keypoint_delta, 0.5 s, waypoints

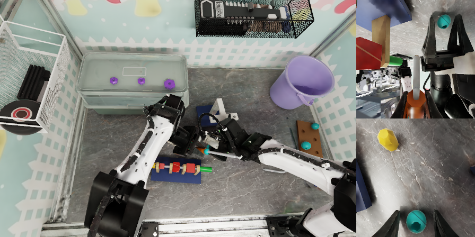R 184 733 190, -40 90 17, 39 0 92, 45. L 122 603 144, 77 58 -28, 39 -8 92, 18. Camera 750, 6 91 40, 100 -7 0

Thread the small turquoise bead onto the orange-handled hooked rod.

R501501500502501504499501495 L500500500493502484507499516
